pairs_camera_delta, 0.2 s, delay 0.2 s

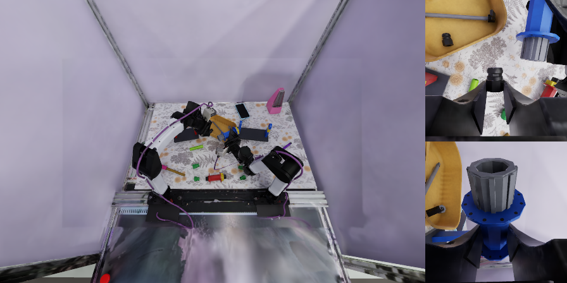R 107 -50 942, -51 -75 43, -1 -49 -87, 34. L -30 -52 927, 64 15 75, 55 59 -59, 26. Camera 958, -2 -51 -86

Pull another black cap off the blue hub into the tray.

R: position x=-1 y=+0 z=+0 rotation rx=+0.0 ry=-0.1 rz=-0.2 grip=-34 | L: position x=-8 y=-50 z=+61 rotation rx=+1.8 ry=-13.8 rz=-2.9 grip=-26
